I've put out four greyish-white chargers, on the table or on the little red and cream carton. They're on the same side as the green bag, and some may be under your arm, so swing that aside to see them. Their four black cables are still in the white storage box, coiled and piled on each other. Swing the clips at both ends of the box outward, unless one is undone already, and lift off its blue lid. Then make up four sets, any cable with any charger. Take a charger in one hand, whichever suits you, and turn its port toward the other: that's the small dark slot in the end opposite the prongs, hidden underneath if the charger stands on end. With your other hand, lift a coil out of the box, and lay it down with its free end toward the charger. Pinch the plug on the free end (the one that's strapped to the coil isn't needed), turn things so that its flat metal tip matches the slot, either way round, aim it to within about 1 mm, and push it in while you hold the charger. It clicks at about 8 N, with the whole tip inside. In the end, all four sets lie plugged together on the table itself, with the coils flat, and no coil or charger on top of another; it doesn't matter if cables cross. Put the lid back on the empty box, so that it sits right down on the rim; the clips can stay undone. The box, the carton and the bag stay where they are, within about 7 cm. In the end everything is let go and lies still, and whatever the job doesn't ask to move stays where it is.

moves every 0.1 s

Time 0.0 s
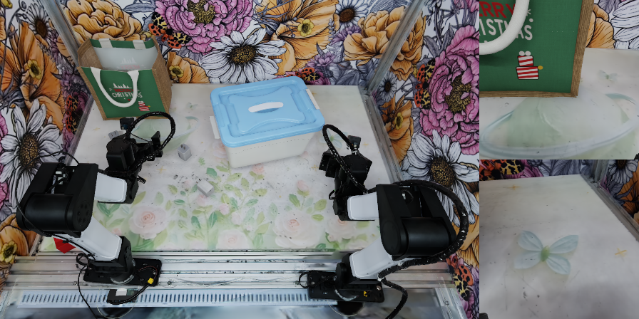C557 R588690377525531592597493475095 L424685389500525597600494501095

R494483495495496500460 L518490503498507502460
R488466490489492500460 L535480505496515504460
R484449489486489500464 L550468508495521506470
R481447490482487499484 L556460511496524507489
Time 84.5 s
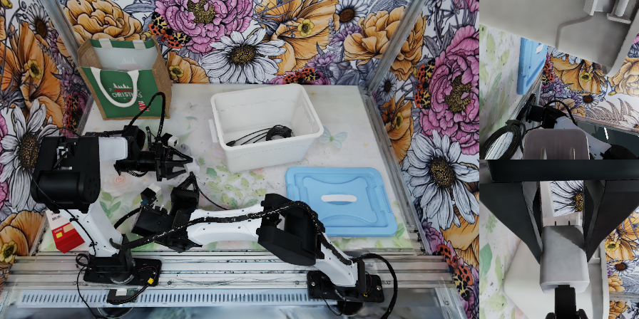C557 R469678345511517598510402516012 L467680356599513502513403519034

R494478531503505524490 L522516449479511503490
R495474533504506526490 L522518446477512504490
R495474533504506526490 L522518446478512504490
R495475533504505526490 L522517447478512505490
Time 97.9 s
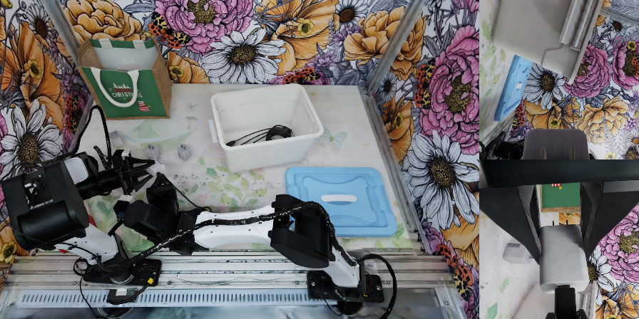C557 R449672341474526593498404526012 L443675350590510542496405531034

R469522498485475502490 L524500470483507493490
R467523498484474503490 L525500467481507493490
R466525498483474503490 L527500465480507492490
R466525498484474503490 L527500466480507492490
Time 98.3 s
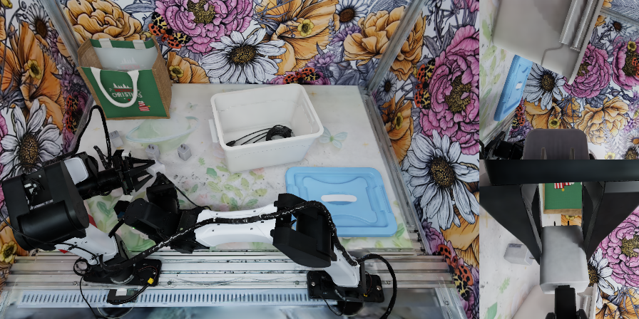C557 R449671341472528592496404528012 L443675350590510542496405532034

R466525498484475504490 L526499467481507492490
R466526498484475504490 L526499467481507492490
R466526498485476504490 L526500467481507492490
R466526498485476504490 L526499467481507492490
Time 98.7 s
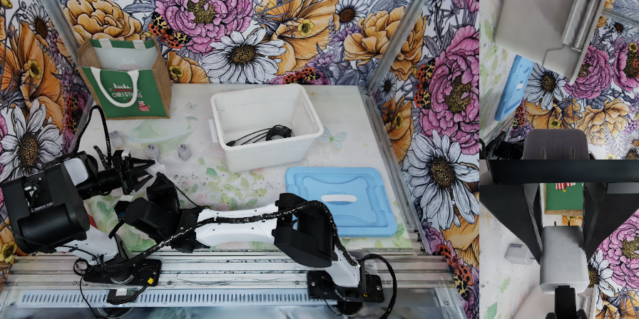C557 R449671341472528592495404528012 L443675350590511542496406533034

R466525498485476505490 L526499467482507491490
R466525498485476505490 L526499468482507491490
R466525498485476505490 L526498468482507491490
R466525498485476505490 L526498468482507491490
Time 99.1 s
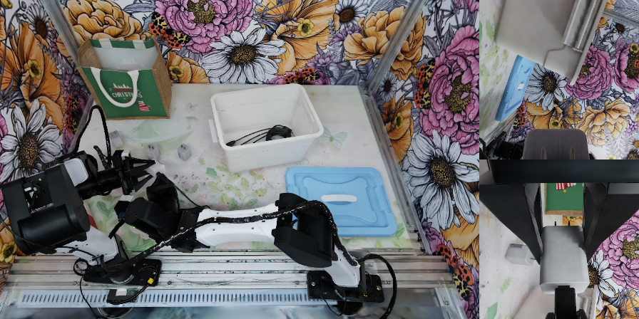C557 R449672341472529592495404528012 L443675350590512542497406533034

R466525498485476505490 L526498467482507491490
R466525498485476505490 L526498467483507491490
R463525498485475506490 L528498465481508490490
R460526497484473507490 L530497463479508489490
R457526497483472508490 L532496460478509488490
R455527497483471509490 L533495458476509487490
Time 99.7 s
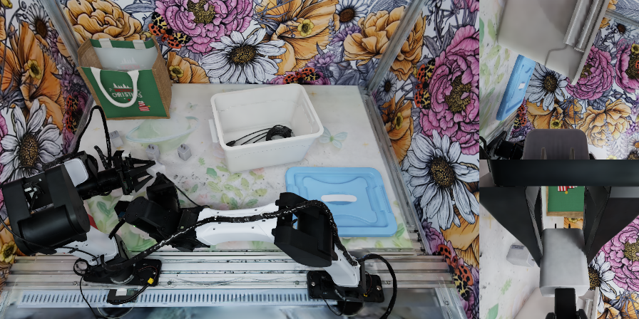C557 R449672342471529591495405529012 L443675350590512542497406534034

R455526496483471509490 L533494459476509487490
R455526496483471509490 L533494459476509487490
R455525496483471509490 L533495459476509487490
R455525496483471509490 L533495459476509486490
